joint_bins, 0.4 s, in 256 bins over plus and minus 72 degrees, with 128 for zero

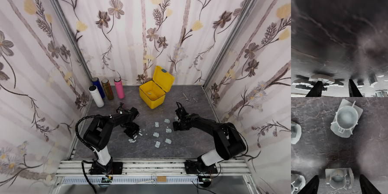R joints 21 89 46 -34 3 15, 271 -209 20, 21 3 -98, 10 -99 0, 65. L joints -27 100 57 -51 20 -74, 210 133 16, -23 -25 -94, 72 -69 1, 41. Camera -131 62 897, 63 -1 -77, -1 -100 1

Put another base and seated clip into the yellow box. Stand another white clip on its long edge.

128 127 128 127 128 128 90 128 128 128 128 128 128 58
